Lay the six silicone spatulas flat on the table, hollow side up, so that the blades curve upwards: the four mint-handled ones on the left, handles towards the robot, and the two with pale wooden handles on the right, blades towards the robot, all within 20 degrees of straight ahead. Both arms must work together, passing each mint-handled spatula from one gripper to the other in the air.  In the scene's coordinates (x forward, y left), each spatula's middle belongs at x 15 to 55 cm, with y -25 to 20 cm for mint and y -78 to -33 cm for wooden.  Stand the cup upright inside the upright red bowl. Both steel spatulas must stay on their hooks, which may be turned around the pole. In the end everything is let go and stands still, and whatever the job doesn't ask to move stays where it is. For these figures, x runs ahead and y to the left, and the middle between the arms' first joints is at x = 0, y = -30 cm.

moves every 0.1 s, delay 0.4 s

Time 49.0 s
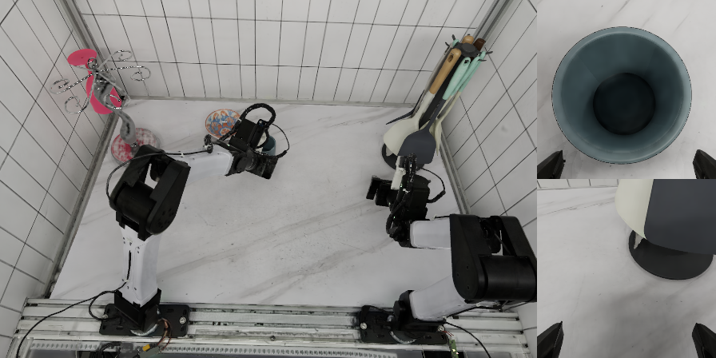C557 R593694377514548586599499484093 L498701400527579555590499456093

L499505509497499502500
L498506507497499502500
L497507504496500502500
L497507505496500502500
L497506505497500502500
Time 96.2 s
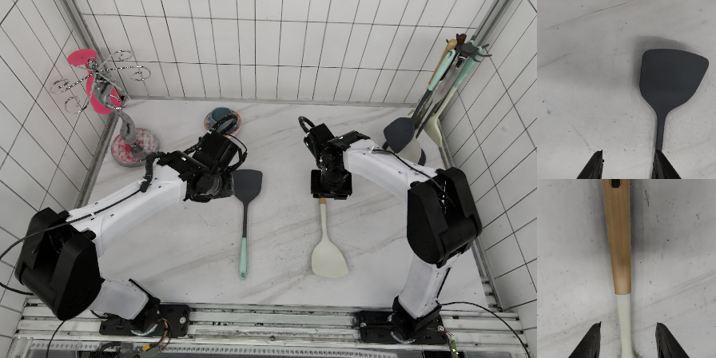C557 R546693363508599512599493490037 L470680361505589545599489512035

R535468528528513487500
R536466529528513487500
R536465530528513487500
R538464530529514487496
R539463529529514487500
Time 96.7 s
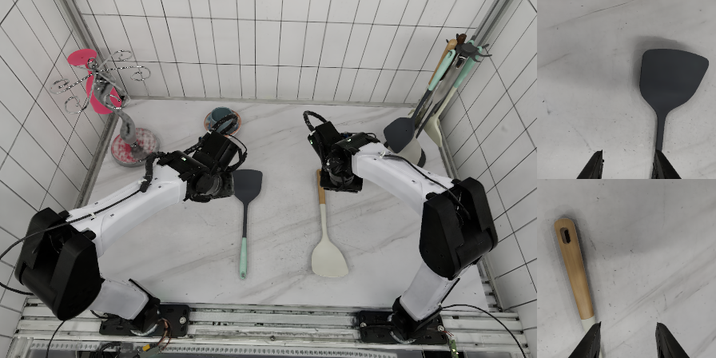C557 R556685369528591532595479476037 L470680361505589545599489512035

R538460528529514487500
R538458529530514487500
R537456528530514486500
R537455526530514486500
R535452525529515486500
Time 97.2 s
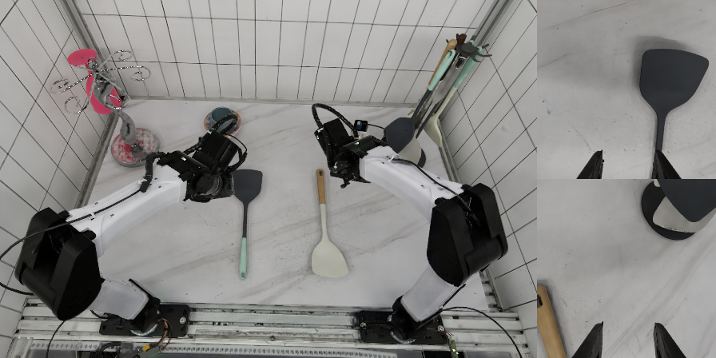C557 R567677377545574550588473460034 L470680361505589545599489512035

R534451524529515487500
R533450523529516487500
R531451522528517487500
R530453520526519487495
R528454519525520488500
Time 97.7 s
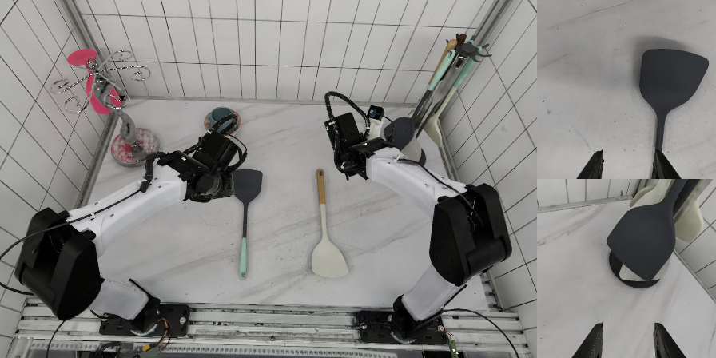C557 R577666386562550560577473443034 L470680361505589545599489512035

R526449520525521490500
R526442519527522492500
R524439517526524494500
R524440514525525495500
R518456506519520498500
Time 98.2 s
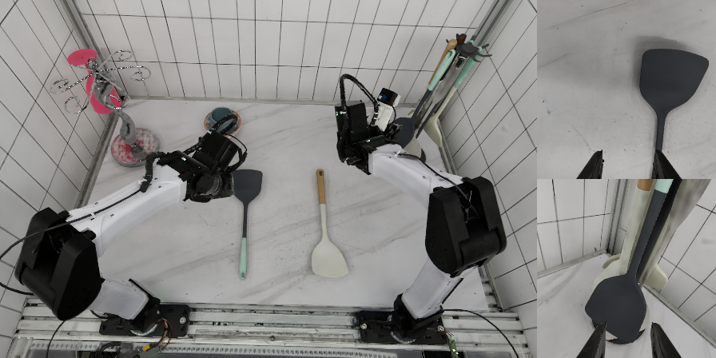C557 R586654395578524558563478425030 L470680361505589545599489512035

R514474497513514499500
R510486492508509501500
R508491493506506501500
R507495495505504501500
R506496496504504501500
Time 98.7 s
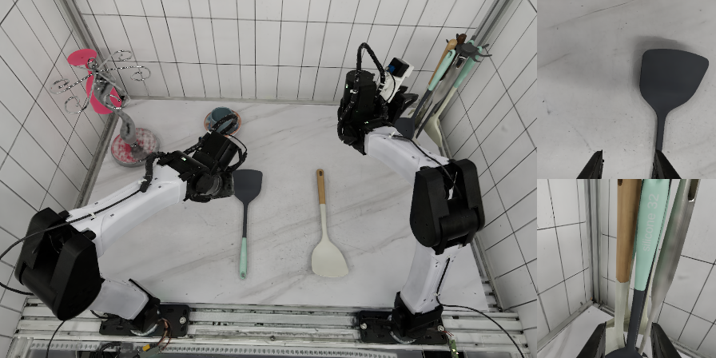C557 R592637404590503544544492410030 L470680361505589545599489512035

R505497497504503501500
R504500498
hold
hold
R500503500
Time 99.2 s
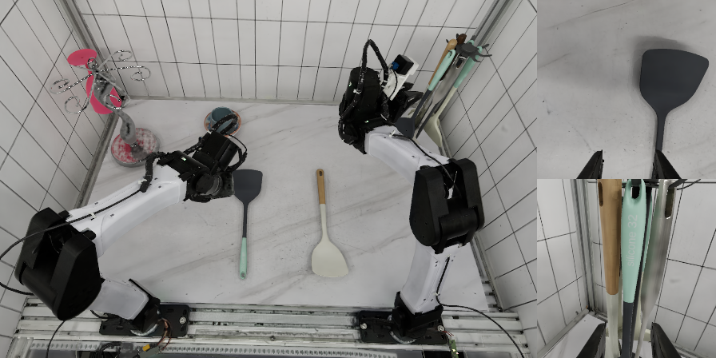C557 R594634403592501539539496408030 L470680361505589545599489512035

R499503500
R499503501
R499503501
R499502500
R500502500
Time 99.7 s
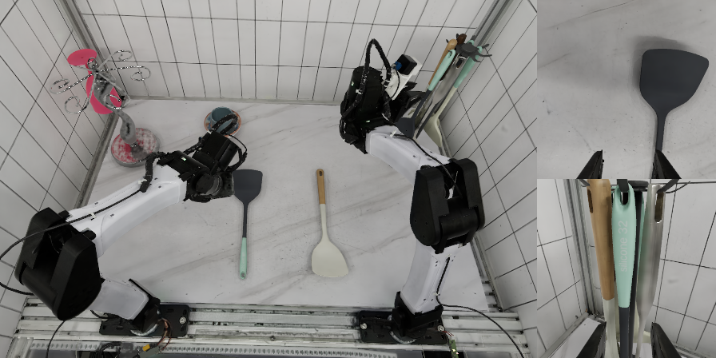C557 R594633402593501537537499407030 L470680361505589545599489512035

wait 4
R509500506500499500492
R517501510501499501493
R523501513
R518500512
R512497512503498501500
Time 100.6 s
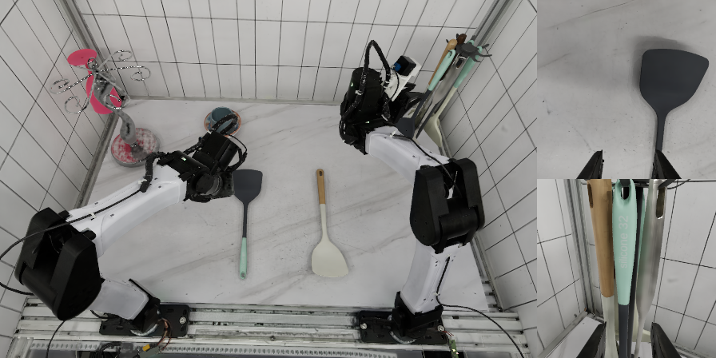C557 R594634402593501537537498407028 L470680361505589545599489512035

R508494511504498501500
R508492510504498501500
R509491509505499501500
R509491508505499501500
R508491507505499501500
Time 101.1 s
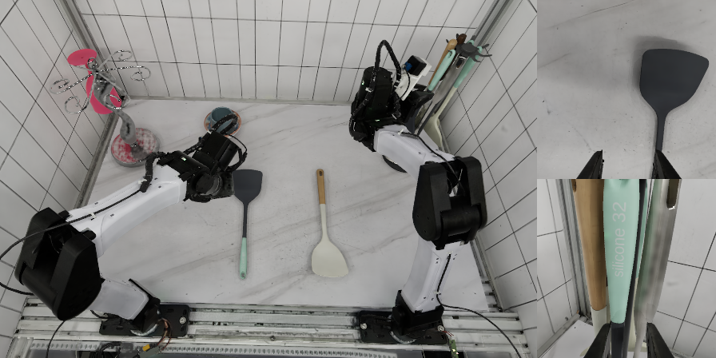C557 R602636404593502536536495407023 L470680361505589545599489512035

R508491507505499501500
R507491507505499501500
R504490506505499501500
R502491505504499501500
R501491504504499501500
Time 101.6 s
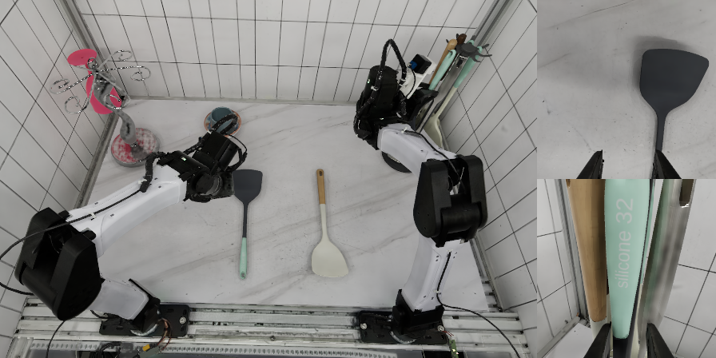C557 R606637406593502537537495407023 L470680361505589545599489512035

R501491504504499501500
R501492504504499501500
R501493503503499501500
R501496501
hold
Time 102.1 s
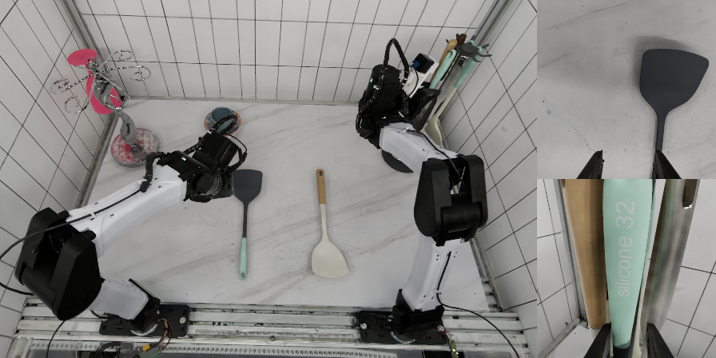C557 R607636407593502537537496407023 L470680361505589545599489512035

hold
hold
hold
R500499499501501500477
R500499499501501500477
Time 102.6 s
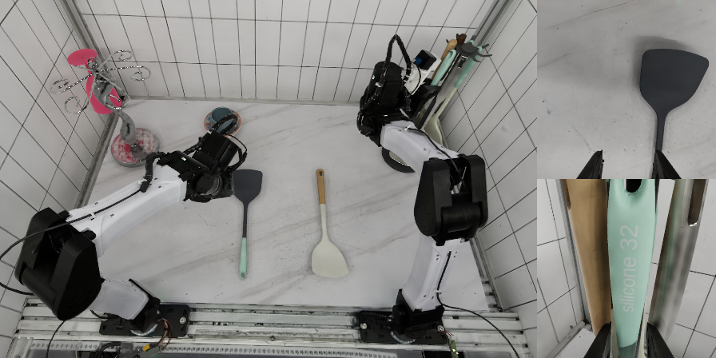C557 R607635408592501538538498408023 L470680361505589545599489512035

R500499500501500500488
R500499500501500500488
R500499500501500500488
R500499500
R500498500
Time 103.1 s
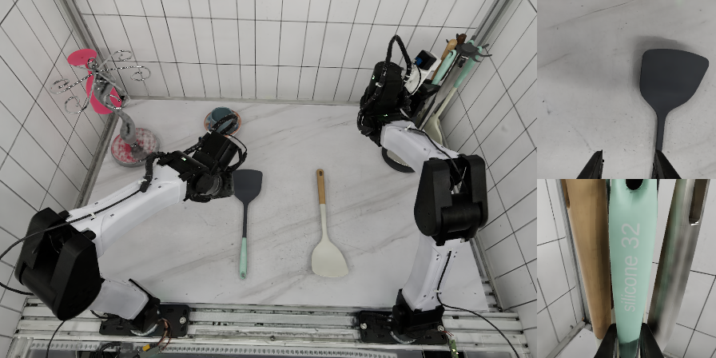C557 R607635408592501538538498408013 L470680361505589545599489512035

R500497499500496500490
R499497498500492500490
R500497497500485500490
R500496494499480500490
R500496494499476500490
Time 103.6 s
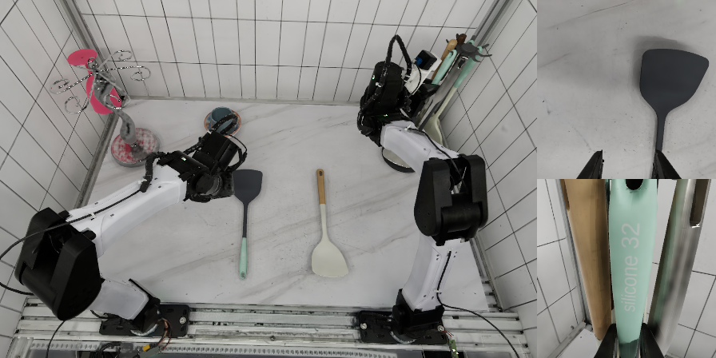C557 R607634408592501538538499408013 L470680361505589545599489512035

R499496496500474500490
R498496498500473500490
R497496498500473500490
R497496498500473500490
R496497498501472500490
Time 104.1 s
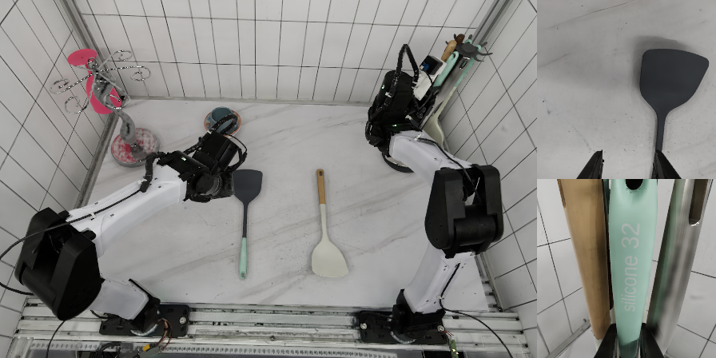C557 R608635407584502555555499416013 L470680361505589545599489512036

R495497498501472500490
R495497497501471500490
R494497497500471500490
R493497496500471500490
R492498496500471501490
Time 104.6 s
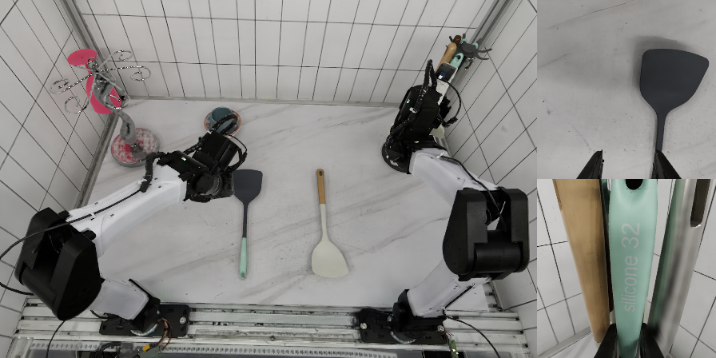C557 R610635406563503578578499437013 L470680361505589545599489512036

R491498495500471501490
R490498495500474501490
R490498495500477501490
R489497494500484501490
R489497493500489501490
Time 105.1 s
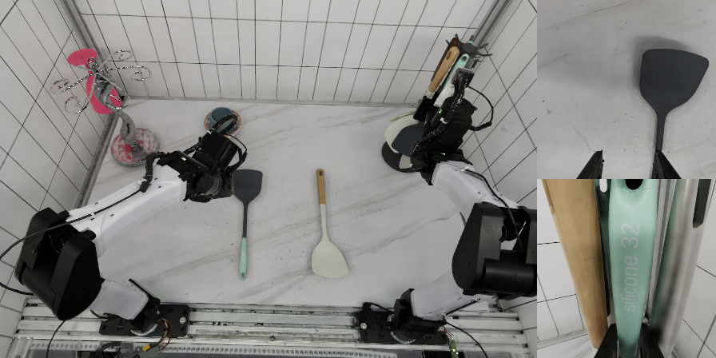C557 R612634406536503593593500464013 L470680361505589545599489512036

R488495491500493501490
R490494489500496501490
R491492485501497501490
R491490483
R490489481
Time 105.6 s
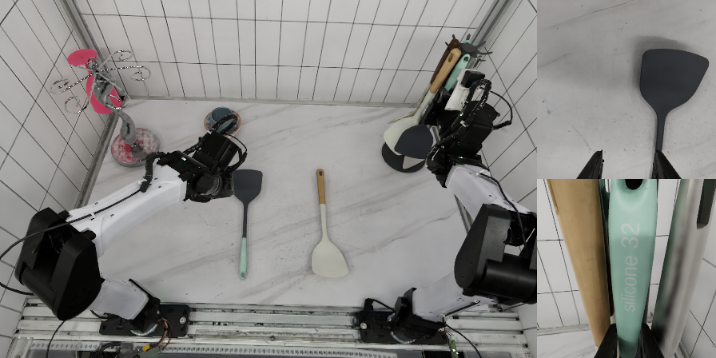C557 R612634406517504598599501483013 L470680361505589545599489512036

R490488481
R491490484
R491493486
R492495487
R492496485
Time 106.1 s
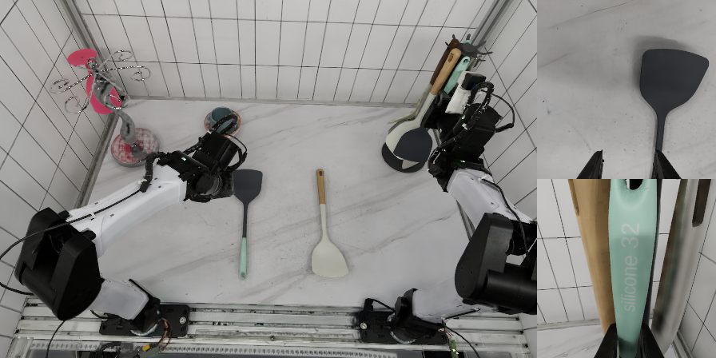C557 R611634402516505599599501484013 L470680361505589545599489512036

R491494485
R491495484
R492494487
R493494490
R494494493
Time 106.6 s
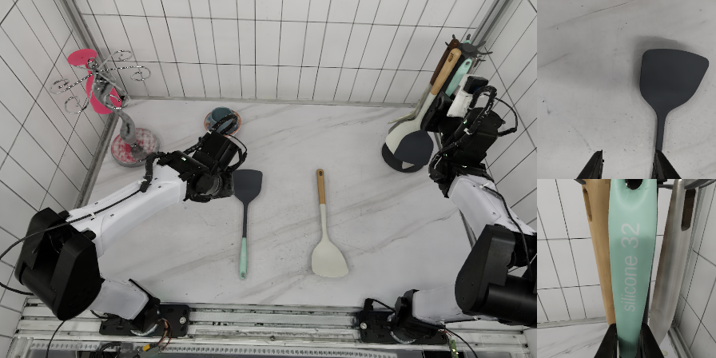C557 R610633399516504599599501484013 L470680361505589545599489512036

R494495494
R494495494
R494495494
R495495494
R495496497
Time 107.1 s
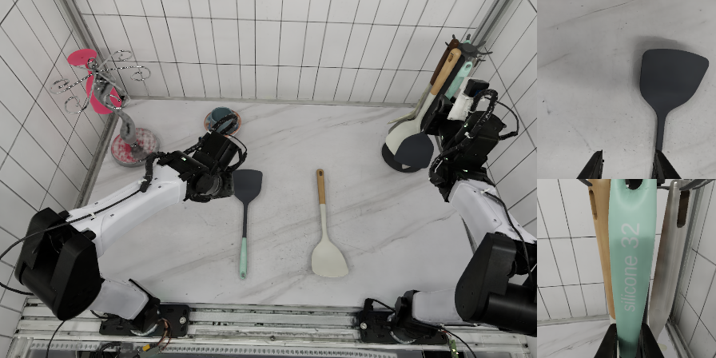C557 R609632397516504599599501484013 L470680361505589545599489512036

R496499499
R497501500
hold
hold
hold
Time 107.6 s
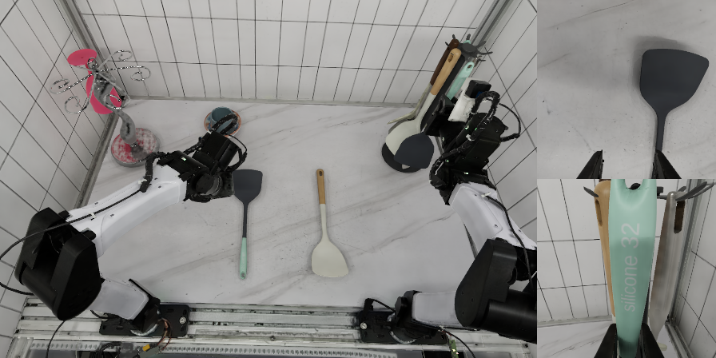C557 R608631395515503599599501485013 L470680361505589545599489512036

hold
R496498486
R492498472
R492497471
R491497475503502507490 L513495507502498493500
R490502480503505515490 L526490513504495485500
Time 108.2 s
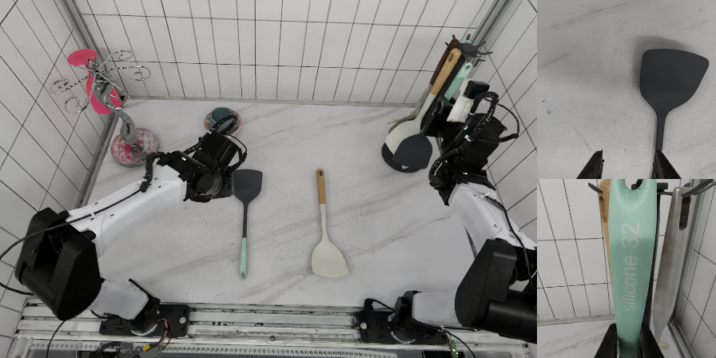C557 R608632395514503599599502486013 L470680361505589545599489512036

R487512484503506521490 L538485519506493478500
R488509486505508524490 L546481523507492474500
R491507492507510525490 L551478526508492472500
R492505495508512526490 L554477526508492471500
R492504498509513527490 L554476527508492470500
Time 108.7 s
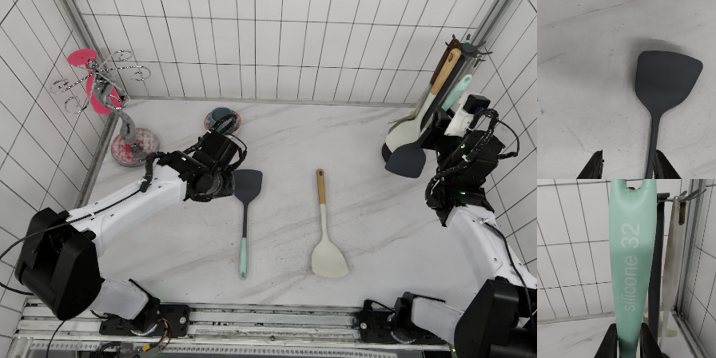C557 R601631384513501599599509487013 L472680362508588546598483515036

R493505500510513527490 L554475527508492470500
R494508502510513527490 L554474527508492470500
R493512503509513527490 L555472527509492469500
R492511504509513528490 L555470528509492469500
R491510503510513528490 L555468528509492468500
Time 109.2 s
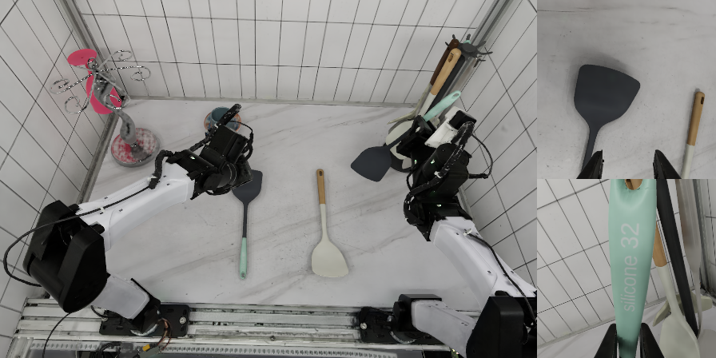C557 R590636382518499598591538484013 L488675369527580554586455523036

R491510503510514528490 L555467528509491468500
R490511503510514528490 L554466527510491468500
R489511503510514528490 L553465527510491468500
R488509504511514528490 L551464528510491468500
R486506504512513528490 L549462529511490468500
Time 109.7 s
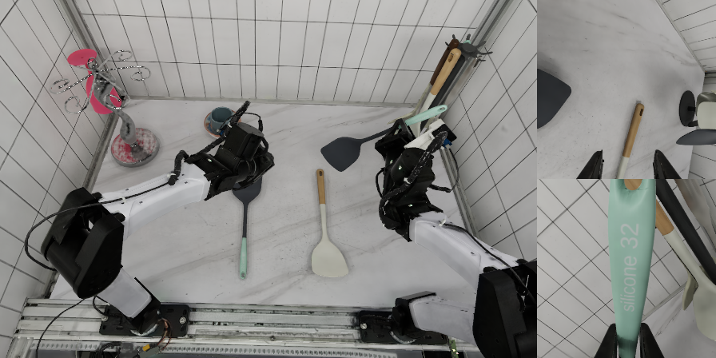C557 R581641384527497596573565481013 L505670377544565562565429528036

R486505504512513528490 L547462528511490469500
R493502502510511521490 L535467521509492476500
R495502502509511519490 L531468518508493477500
R495503502507510517490 L527470517508493479500
R492505503506509516490 L527473516508494480500
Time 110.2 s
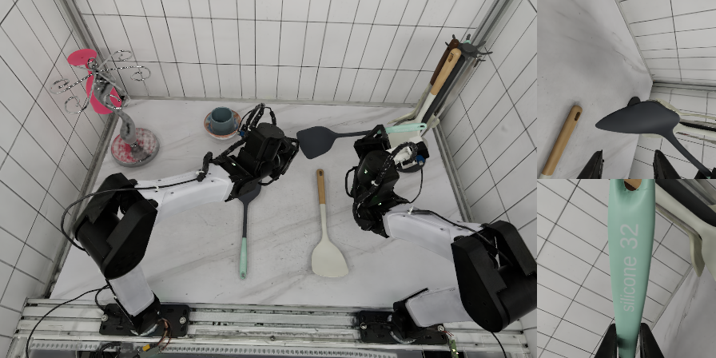C557 R571649385537499593548586481013 L523664384555545571536411529036

R492506502505507513490 L525479512507495483500
R494508502504507511490 L517483508505496488500
R495508502503506510490 L511484506505498491500
R494507502503506509490 L508485504504499493500
R494506502502505508490 L507487504504499495500
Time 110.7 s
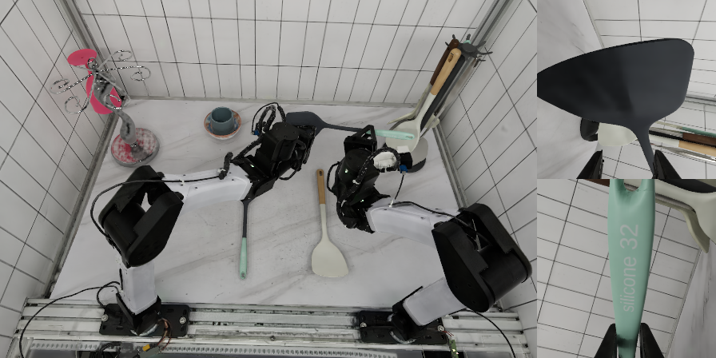C557 R566650386545499589527596488013 L533658390557529577513404525036

R494507502501505507490 L507490503503499496500
R495509502501505506490 L507490503503499496500
R495510503500505505490 L507492502503500497500
R497509503499504503490 L505497500
R499507503498504501490 L503500500
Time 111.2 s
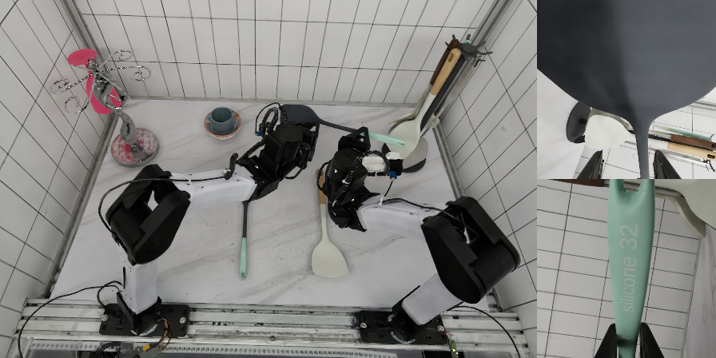C557 R562652386548499588514599493013 L535656391556524579507403524036

R501505502498503500490
R501506502497503499490
R500506502497503498490
R500505502497503498490
R500505502498502498490
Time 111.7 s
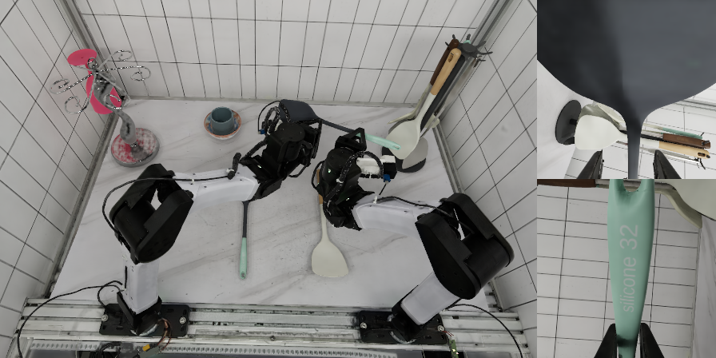C557 R560652386550500587507600496013 L537654392557520580504402521036

R501504502498501498490
R501503501
hold
hold
hold
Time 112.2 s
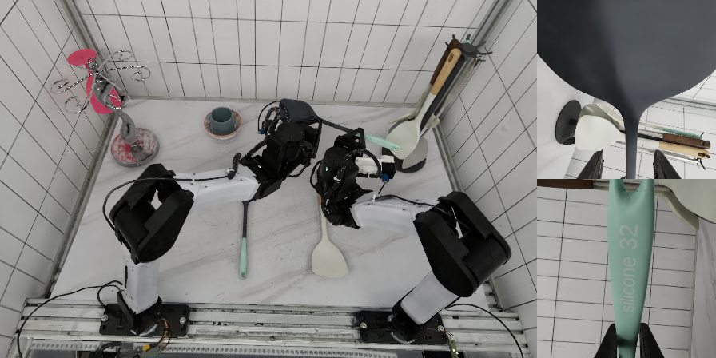C557 R560653386552501586507600494013 L537654392557520580504402521036

hold
hold
hold
hold
L502502501504498498500
L505503503508497495500
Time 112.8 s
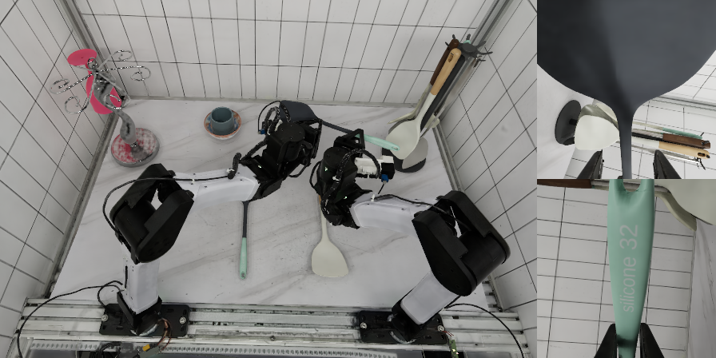C557 R560654386552501586508599493013 L537654392557520580504402521036

L506505504512495493500
L505506504514494492500
L502504507510495494492
L501498508507496495492
L499493509504497497495
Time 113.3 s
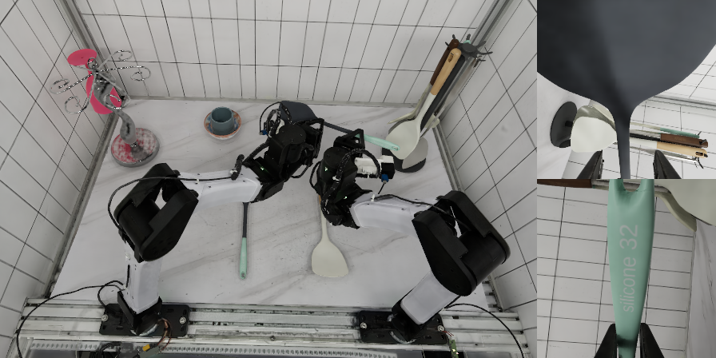C557 R560654386552501586509599493013 L539654393556515581501402517036

L500490510504498497500
L501491510503498498500
L501496510
L501500509
L499501507
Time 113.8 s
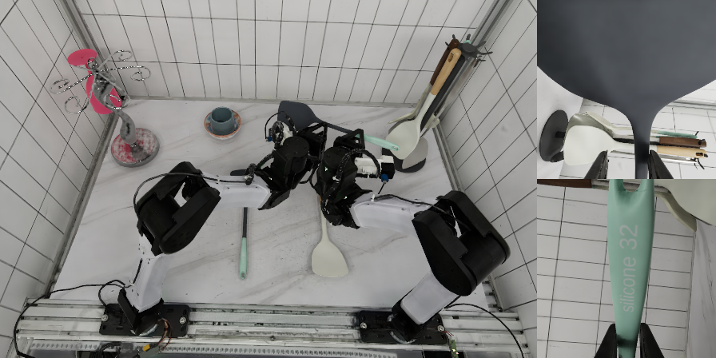C557 R560654386552501586509599493013 L542657395554506584496400509028

L498502505
L497503503
L497503503
L497503503
L497503503
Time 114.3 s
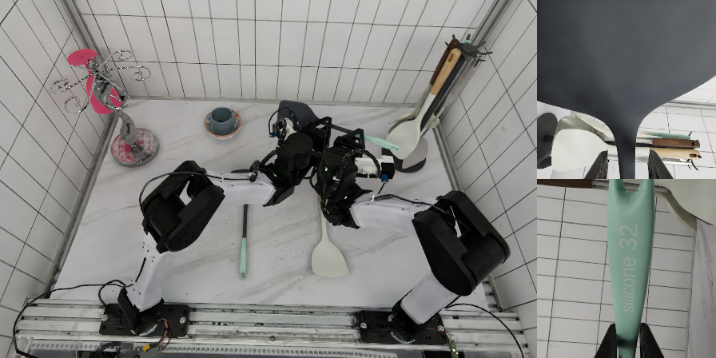C557 R560654386552501586509599493013 L544655397553502584494400506028

L497503503
L497502502
L497502502
L498501502
L498501501
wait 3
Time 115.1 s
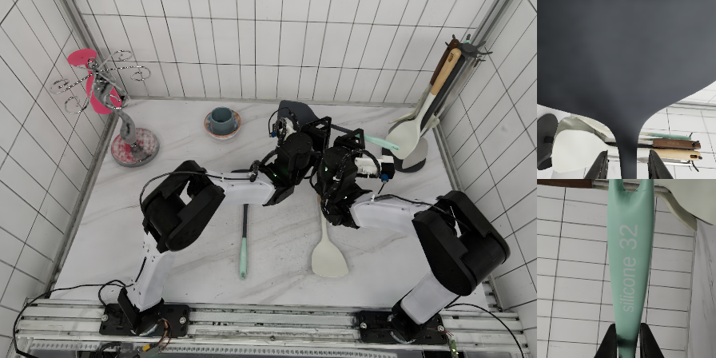C557 R560654386552501586509599493013 L543655397553502585494400507028

L500501500499501500472
L500501500500501500472
L500501499500501500486
L500501499500500500486
L500501500500500500486
hold
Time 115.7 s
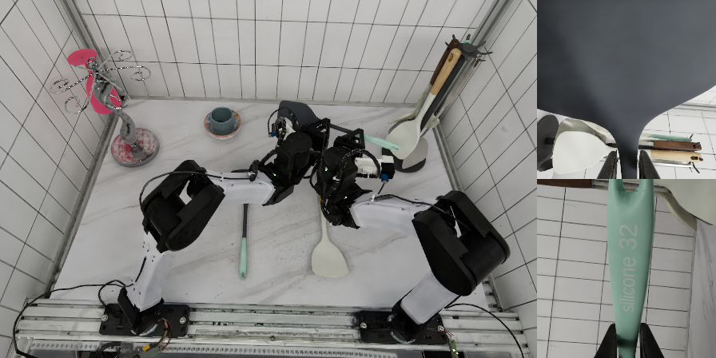C557 R560654386552501586509599493013 L543655398553503585495400507015

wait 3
R500500500500500500522
R500500500500500500522
R500500500500500500518
R500503499
R500504499 L500498499
R500504499 L500498499
R495503487 L500497499
R489503474 L500498499
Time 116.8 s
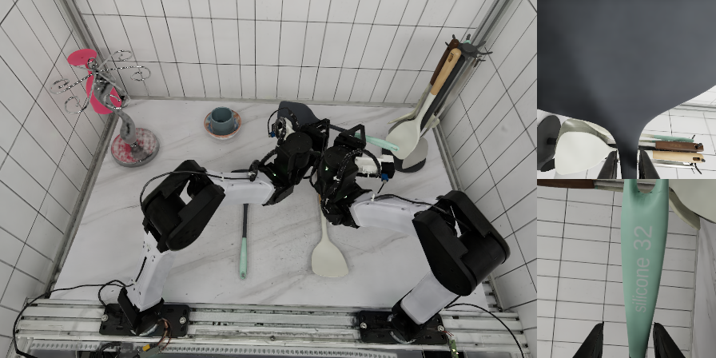C557 R560653387552500586508600495033 L543656398553504585495400507015

R494502469493503493500 L500497499
R505499469489507487500 L500497499
R517495479486510482500 L501509509497501506490
R521498485482511478500 L501521518494503513490
R520500493480511476500 L495529520491504519490
R519497499480511475500 L490532518489506523490
R521492505481511476500 L481531505488509524490
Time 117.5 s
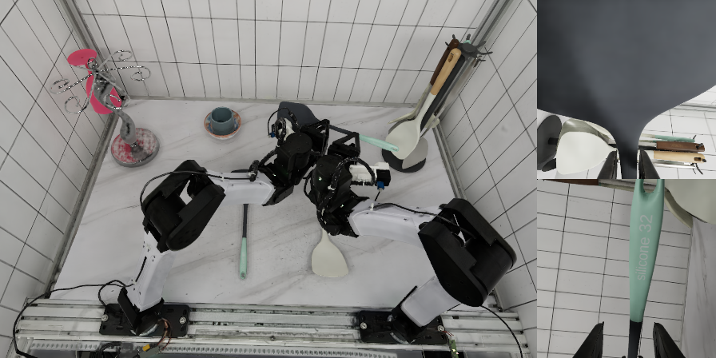C557 R557653380552502585512599490033 L543656398553504585496400507015

R522491508480511475500 L477526495487511524490
R522492510479511476500 L470517486488513522490
R521494511479510476500 L464506479489513520490
R517498508482508481500 L472494480493511514490
R517498507483507482500 L472491479494511513490
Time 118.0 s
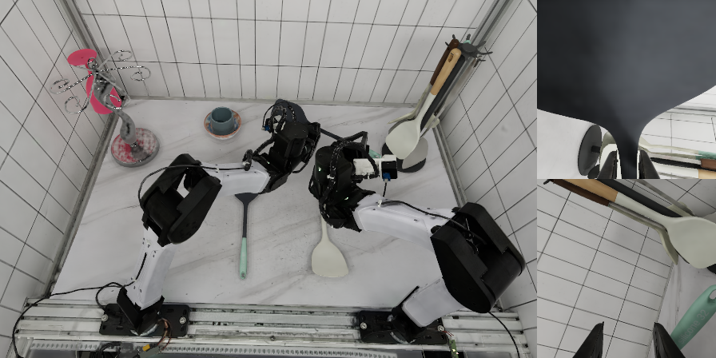C557 R563650379562505578532589469033 L538669404552526581519404519015

R517495508483508482500 L470496476493512513490
R517494508484507484500 L470500476492511513490
R518492510484508484500 L465500476491511513490
R519492510483508484500 L464498475492511514490
R518493509484508484500 L466499473492511513490
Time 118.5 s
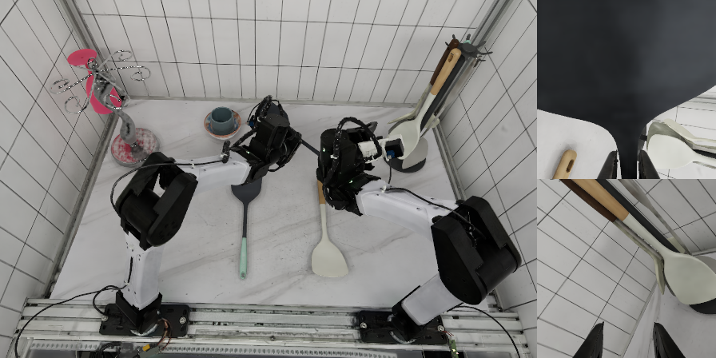C557 R570647383570505571546573449033 L525676400553548570543413527015

R518493510483508484500 L464499472492511513490
R518492510482508484500 L463500470491512514490
R517490510484508486500 L464501471491511513490
R519490510484508486496 L463502469490512514490
R519491511482508486500 L462503467490512514490
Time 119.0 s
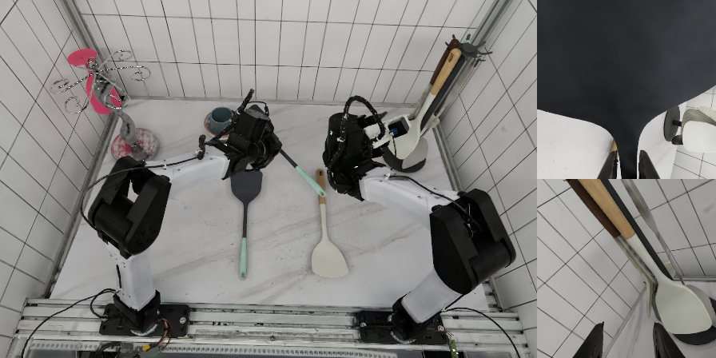C557 R576644388577505564551556435033 L510679394550563559559425530015

R518493511483508487500 L465503468490512513490
R518491512483508487500 L463504467490512514490
R519491511482508487500 L462505465489513514490
R517492510483508488500 L465503467490512513490
R518490511482508488500 L464503466489512513490
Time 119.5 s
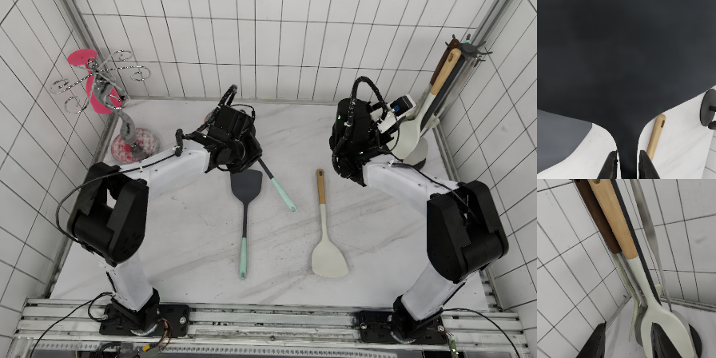C557 R583640393582504557552535422030 L496681386545576546574439529015

R519490512481509487500 L464504464489513514490
R517492510482508488500 L469502467490512512490
R512496505487506492500 L468503466489512513490
R506498500492504495500 L466505465489513515490
R502497499497503498500 L472503470491511513490
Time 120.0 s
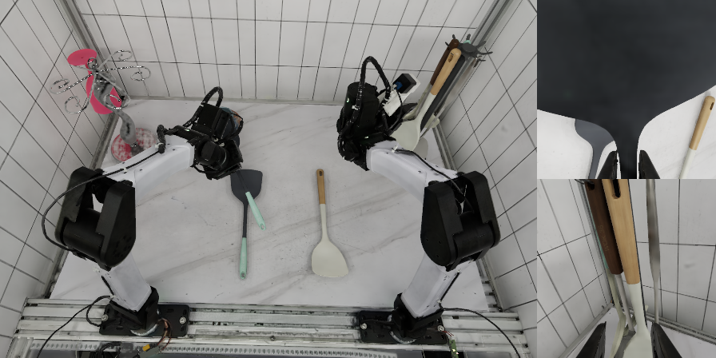C557 R589635398587502549549514414030 L481685378536588532586456526015

R502498499498502499500 L471508470490512515490
R502499499 L470513468488512517490
R502500499 L470523465486514519490
R502500499 L472531465485513520490
L478531468486511517490
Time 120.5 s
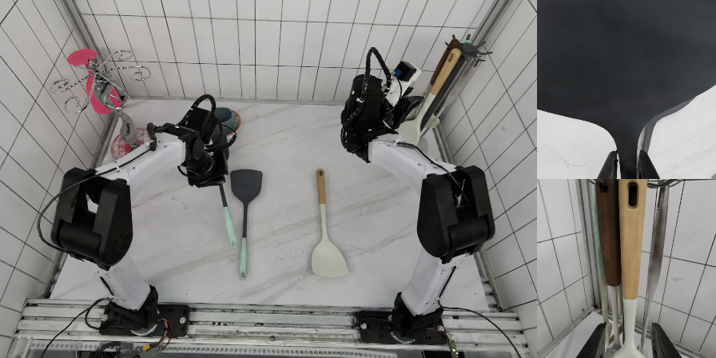C557 R593634400589501545545499411030 L470689370526595518594471517015

L484529474488508514490
L489523481491506510490
L493521484493505508490
L495519486494504507490
L495516488495503506490
